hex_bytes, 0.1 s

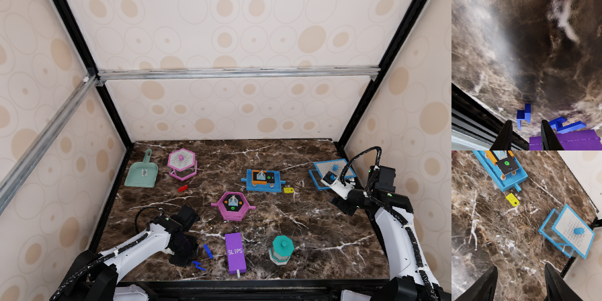R 383 709 431, -22 77 60, 64 -36 68, 51. L -127 871 263, 25 96 -9, 32 1 95, 28. Camera 907, -1 74 67, 100 1 0

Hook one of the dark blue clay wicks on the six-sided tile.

80080080080080080072E8037FE818800800800B26
